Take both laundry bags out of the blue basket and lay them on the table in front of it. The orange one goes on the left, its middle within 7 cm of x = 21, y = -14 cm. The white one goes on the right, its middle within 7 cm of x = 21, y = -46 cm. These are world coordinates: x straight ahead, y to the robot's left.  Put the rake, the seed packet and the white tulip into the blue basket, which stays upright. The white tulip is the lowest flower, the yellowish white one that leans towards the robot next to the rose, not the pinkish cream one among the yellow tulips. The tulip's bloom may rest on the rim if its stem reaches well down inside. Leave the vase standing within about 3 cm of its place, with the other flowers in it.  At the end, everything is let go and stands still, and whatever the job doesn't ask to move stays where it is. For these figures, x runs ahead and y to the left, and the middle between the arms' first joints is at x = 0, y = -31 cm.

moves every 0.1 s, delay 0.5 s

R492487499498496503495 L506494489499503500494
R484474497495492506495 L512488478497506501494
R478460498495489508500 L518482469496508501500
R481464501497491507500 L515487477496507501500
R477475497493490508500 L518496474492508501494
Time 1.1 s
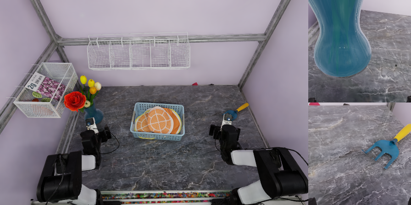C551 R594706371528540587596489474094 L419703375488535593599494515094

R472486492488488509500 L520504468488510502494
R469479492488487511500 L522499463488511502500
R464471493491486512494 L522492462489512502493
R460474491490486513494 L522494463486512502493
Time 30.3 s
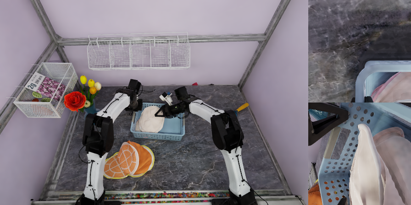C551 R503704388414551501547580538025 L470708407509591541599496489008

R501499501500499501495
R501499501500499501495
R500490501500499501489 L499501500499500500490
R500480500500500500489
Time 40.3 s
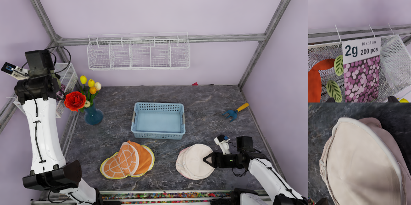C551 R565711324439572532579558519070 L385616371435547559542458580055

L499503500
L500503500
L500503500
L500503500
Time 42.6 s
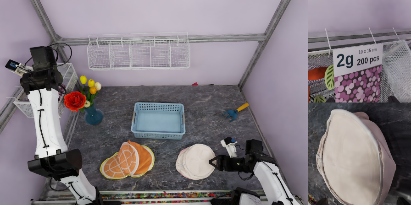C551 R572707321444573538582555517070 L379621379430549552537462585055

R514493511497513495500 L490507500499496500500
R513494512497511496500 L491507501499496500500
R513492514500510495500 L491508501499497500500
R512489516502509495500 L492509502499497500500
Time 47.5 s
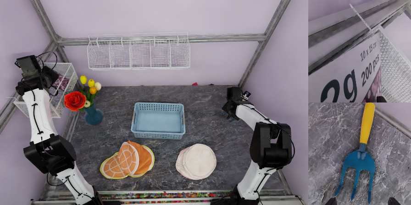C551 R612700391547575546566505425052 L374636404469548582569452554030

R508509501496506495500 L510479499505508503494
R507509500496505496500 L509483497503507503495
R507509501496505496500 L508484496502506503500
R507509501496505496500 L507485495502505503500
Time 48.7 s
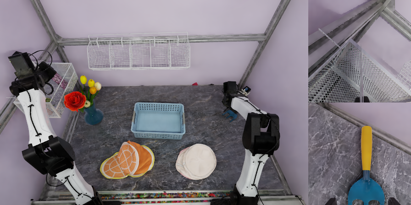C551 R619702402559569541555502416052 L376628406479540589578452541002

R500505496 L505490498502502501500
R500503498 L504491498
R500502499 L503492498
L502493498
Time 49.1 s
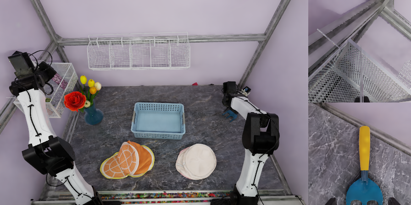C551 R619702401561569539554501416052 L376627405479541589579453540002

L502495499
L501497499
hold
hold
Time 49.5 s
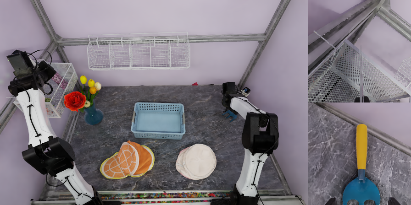C551 R619703401562569537553498415052 L377626405481540590580454538002

hold
hold
hold
L497485496504501506500
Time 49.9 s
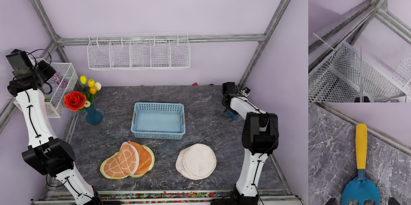C551 R619703400562569537553498415052 L377624404481539590580454537002

L494468490507502513500
L492453485510503520500
L490444482512504524500
L494437480517503521500
L497433480520503517500
L501430479523502513500
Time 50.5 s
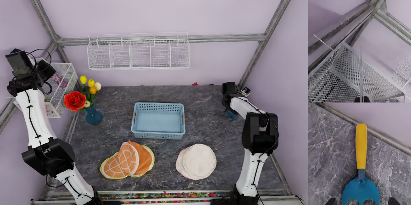C551 R619703400562569537553498415052 L377623404480538590581455537002

L502432479525502510500
L503446484522503504500
L503459489520503498500
L503474494517504492500
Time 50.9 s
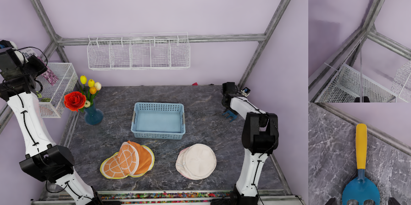C551 R619703400562569537553498415052 L375606398476522595589467530002

L503486497514504488500
L509494499510504484500
L516496499508505482500
L528503501503506479500
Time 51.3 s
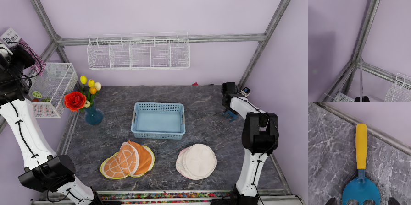C551 R619703400562569537553498415052 L377584389477496597593471521002

L536509504500506477500
L527512505498504481500
L524521507494503479500
L524527509491502477500
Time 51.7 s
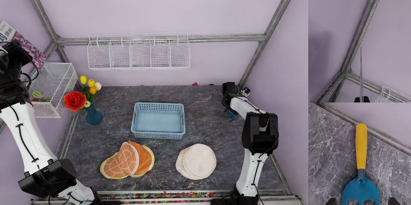C551 R619703400562569537553498415052 L379578387479485597591460514002

L518528510490501479500
L524529509490502479500
L526526506490502478500
L521521504492501481500
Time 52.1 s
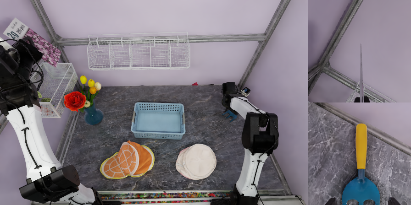C551 R619703400562569537553498415052 L392576387486483598584446503002

L526521504492502480500
L527523504492501479500
L522521504492500482500
L526525505492501481500
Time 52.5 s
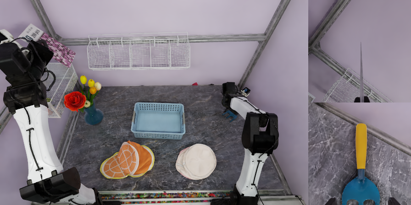C551 R619703400562569537553498415052 L401581389488491599573432503002

L525530506491501480500
L522531506491501482500
L526534507489500486500
L526536506488498489500
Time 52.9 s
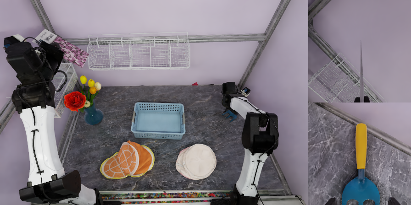C551 R619703400562569537553498415052 L412584390493497600560420502002

L526536506487497492500
L525540505486496494500
L522542504486495495500
L524547505485495496500
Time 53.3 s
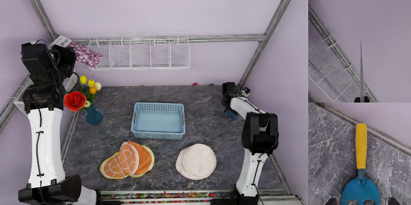C551 R619703400562569537553498415052 L422589390498503600547412504002

L525548505485495496500
L524547504485495497500
L524547504485495497500
L514540505488494498500
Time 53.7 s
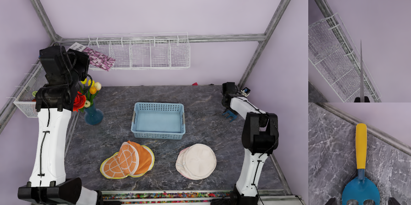C551 R619703400562569537553498415052 L434596391501511599540409510002

L516542506487494499500
L519547507486495499500
L527552508485496499500
L519549509486496499500
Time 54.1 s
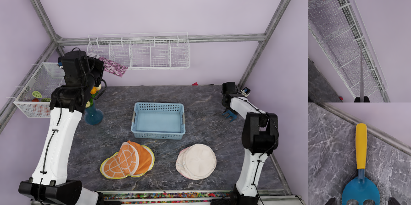C551 R619703400562569537553498415052 L444607391502522598537409519002

L518550509486495500500
L520550508485495500500
L527553507485495500500
L521547506486496500500
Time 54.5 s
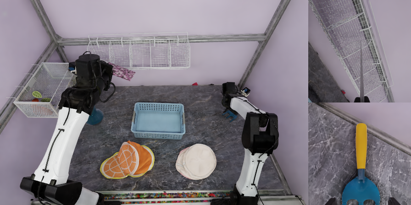C551 R619703400562570537553498415052 L452613390502528596534409525002

L519548506486495500500
L519548505486495500500
L526552504485496501500
L522547504487497502500
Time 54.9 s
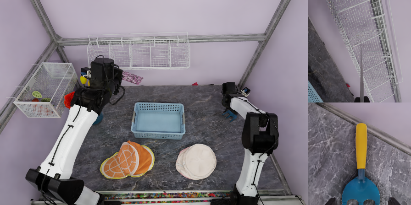C551 R619703400562570537553498415052 L460622391503536593531411533002

L519547504487496501500
L517546504487495501500
L522552503486495501500
L525558503485496502500
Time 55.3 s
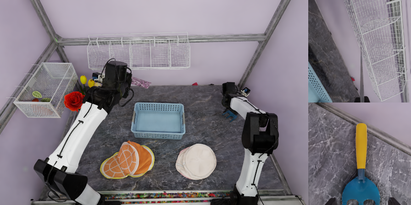C551 R619703400562570537553498415052 L468631391505544590528413541002

L523559503486496502500
L518557503487496502500
L515560503488496503500
L515565503489496504500
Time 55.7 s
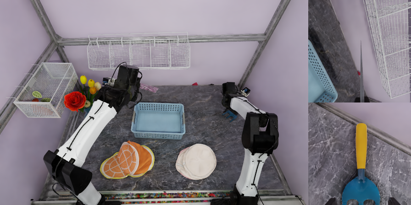C551 R619703400562570537553498415052 L476640392506552585526417548002

L515567504489496504500
L514566504490497504500
L511564505491497504500
L509564505492497504500
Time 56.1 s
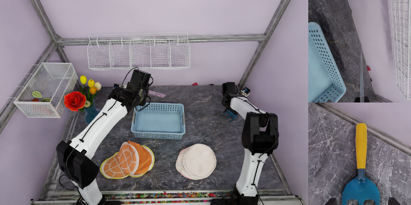C551 R619703400562570537553498415052 L484652392507560580525421557002

L507551504493497504500
L507552503493497504500
L508555502493498503500
L508563501492498504500
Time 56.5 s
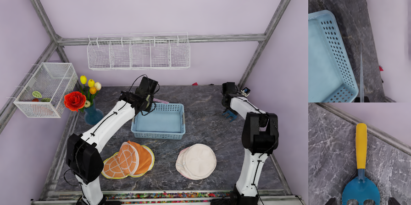C551 R619703400562570537553498415052 L489667393506566575525427563002

L506557499492498504500
L505555499492498504500
L504550499494499503500
L503550499494499503500
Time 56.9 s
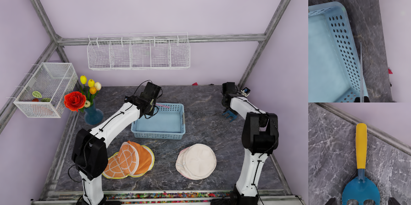C551 R619703400562570537553498415052 L491678394505569572525429566002

L502549498493499504500
L500546497494499504500
L499542497495499504500
L498539496495499504500
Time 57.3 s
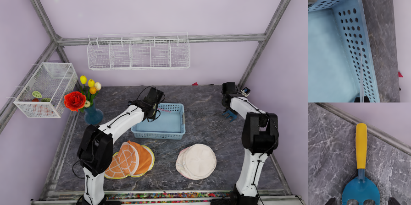C551 R619703400562570537553498415051 L494689395504572570525432569002

L498538496495498504500
L497537495495498504500
L496537494494499504500
L496537494494499504500
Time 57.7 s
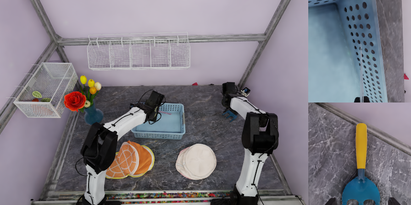C551 R619703400562570537553498415051 L495697396505573569525433570002

L496537495494499504500
L495535495494498505500
L495532494494498505500
L494529494494498505500
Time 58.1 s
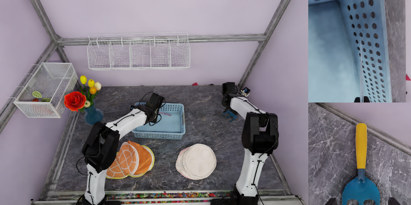C551 R619703400561570537553498415051 L495700396505572569524432569002

L494527494494498505500
L494527493494499505500
L494527493494499505500
L494525494495499504500
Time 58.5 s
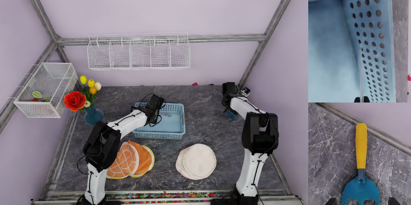C551 R619703400561570537553498415051 L495703396505572569524432569002

L495517494496499504500
L496508497498499502500
L498501499
L499499500
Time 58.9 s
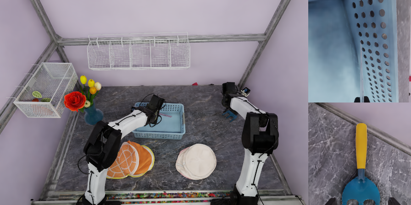C551 R619703400561570537553498415051 L495705396505573568525433570002

L498499500
hold
hold
hold
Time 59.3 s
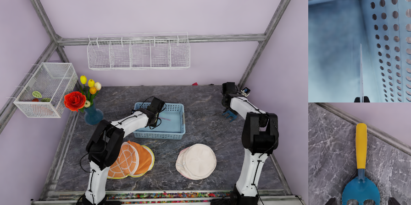C551 R619703400561570537553498415051 L494710395503576565526437573002

L500499500500500500540
L500498500500500500540
L500498500500500500529
L500498500500500500506
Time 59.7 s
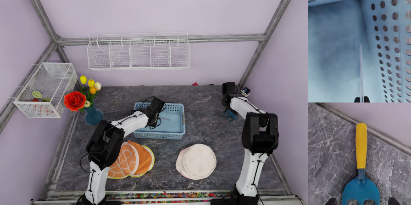C551 R619703400561570537553498415051 L494710395502576565526437573002

L501498500
L501498501
L501497501
L501497501
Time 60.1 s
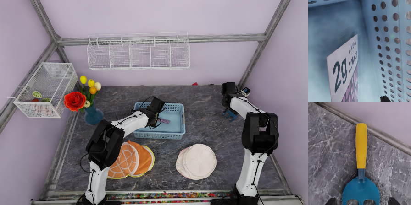C551 R619703400561570537553498415051 L494710394502576565526437573042

L501497501
L501497501
L501497501
L501497501
L501497501
L501497501
L501497501
L501497501
L501497501
L501497501
L501498501
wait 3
R509511505 L500497494
R518522510 L499495488
R519524511 L498494486
R524528513 L496486479500501501500
R527523517 L494479475500503503500
R526517520503500499500 L493470479500505506500
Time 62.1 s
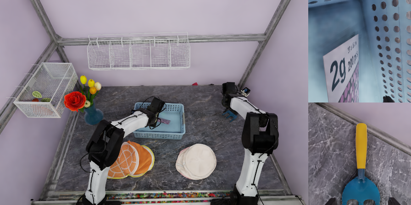C551 R619703401562569537553498415051 L494710394501576565526437573046

R524513520503500499500 L493464485500507508500
R520509518503499499500 L493465492499508509500
R514502514503499499500 L493476496499506508500
R512500512 L494479495501505507505
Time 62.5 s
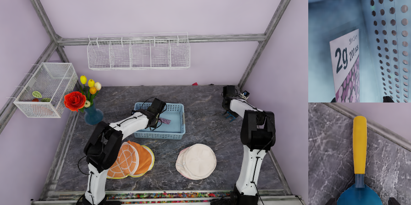C551 R623714402561571535553496415051 L495707391503575566526436572046

R511499511 L493483494503503507505
R512499510 L495481495505502507500
R511500508 L496479498506502505500
R510500507 L496479499506501504500
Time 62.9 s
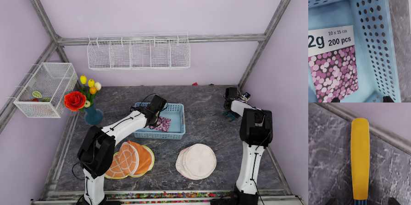C551 R629721406562571535552497415051 L495695388503574567532436570046

R510499508 L496482501506501504500
R509498508 L497483501505501504500
R509498507 L497485500505501503500
R509499506 L498485500505501503500
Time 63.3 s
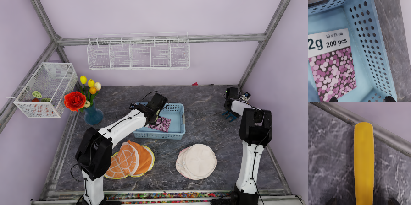C551 R631722408562570536552497415051 L495690387501573569536436568050

R509499506 L497484500505501503500
R508499505 L498488500504501503500
R508499504 L498491501502501502500
R507499503 L498493501
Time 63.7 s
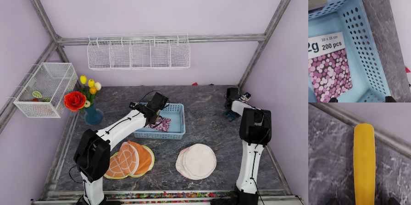C551 R632723409562570536552497415051 L494686387499570572538434565050

R507499503 L498494501
R507499503 L497496500
R505499502 L497497500
R503499501 L497497500
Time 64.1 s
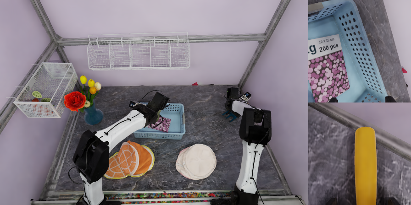C551 R633723410562570536552498415051 L494683387498567574539432563050

L498497500
L498498500
hold
hold
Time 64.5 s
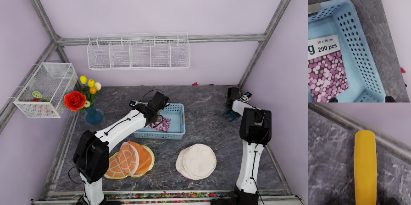C551 R634723410562570536552498415051 L494682387498567574539432562050

hold
hold
R500499501500500500460
R500499500500500500460
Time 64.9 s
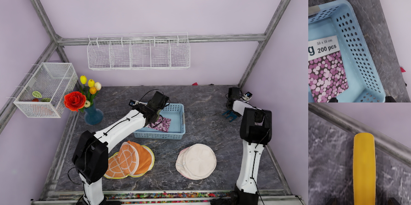C551 R634723410562570536553498415051 L494681387498567575540432561050

R500500500500500500467
R499501499500500500481
R500501499500500500481
R500500499500500500481
hold
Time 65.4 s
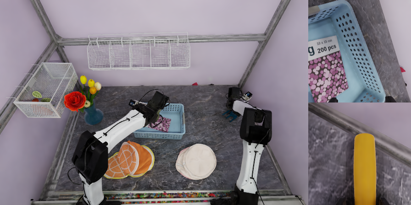C551 R634723410562570537553498415026 L494681387498566575541432561050

R499493499 L493487500505501503500
R498486499 L486474500510501505500
R498481499 L481463500514501507500
R487464497500495500490 L476458499517502511500
R477448496500490500490 L473460499519504514500
R465445495501484500490 L472471496517505518500
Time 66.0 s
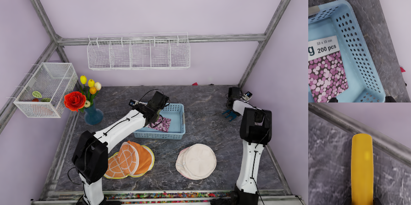C551 R634723411561570537553498415019 L494681387498566575541432561050

R455447497503480499490 L474477497516505519500
R459461499503481499490 L481483500513504515500
R458472501503480500490 L482487500513504516500
R459475501504480500490 L481489499513504517500
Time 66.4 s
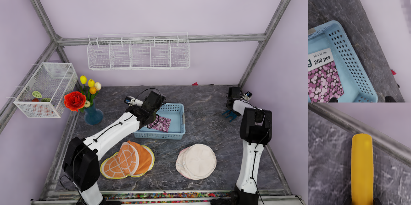C551 R634722410561571536554497416019 L488670385495556583547428552050

R464474500504482500490 L484491499511503515500
R460467503506481500490 L483490499511502515500
R457462506508479500490 L483489499511502516500
R463465504508482500490 L485493498509502514500
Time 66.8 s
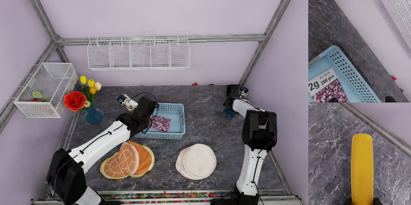C551 R623712407553572545567496426019 L480663382492544590561432539050

R459466503507480500490 L484493498509502515500
R457467502507479500490 L484493498510502516500
R462470501506481500490 L486496498508501515500
R459469501506480500490 L487495499508500516500
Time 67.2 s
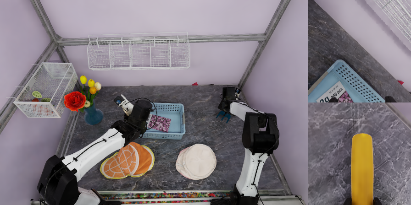C551 R612711404544574552580495440019 L474661380489534593573440531050

R456468501506479500490 L488493500508500517500
R461470500506482501490 L488495500507499514500
R458469499506480501490 L487495500506498515500
R456469498506479501490 L487494501507498516500
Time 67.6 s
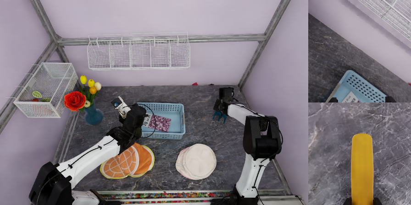C551 R601707403533574559589496455019 L468660377486526595583451526050

R461472497506481501490 L489495501506498514500
R457472497506480501490 L488495501505497515500
R455472496505479501490 L487493501505497516500
R460474496505481501490 L488494501504497514500
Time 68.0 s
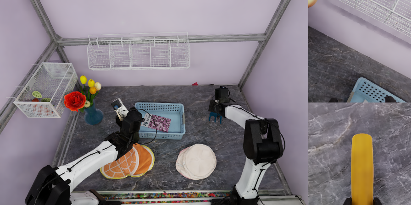C551 R590704402521573565596497472019 L464660376482519596590464524050

R456474494505480502490 L487496500504497514500
R454476493504479502490 L487495499504496515500
R458478492504481502490 L488496499503496513500
R455479491503480502490 L488495499503496513500
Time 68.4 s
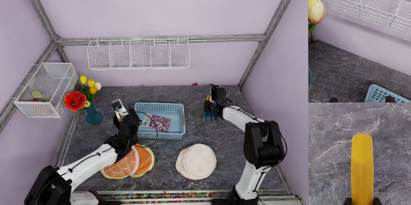C551 R580701401509573568599498490019 L460660375477513596594479526050

R453479491504479502490 L486495499503495514500
R457478492504481502490 L487497499502496513500
R453478493505479502490 L487498498501495513500
R452478493505479503490 L487497498501495514500
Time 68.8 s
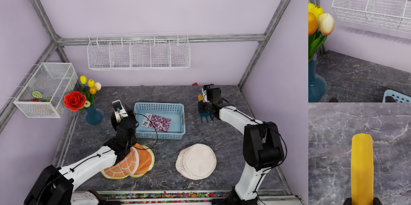C551 R569699401496573569600498508019 L456659375471508595595493529050

R455477495505480503490 L488499498500495512500
R452478495505479503490 L487500498500495513500
R450481495504479503490 L487500498499495513500
R454486495503480502490 L489501499499495512500
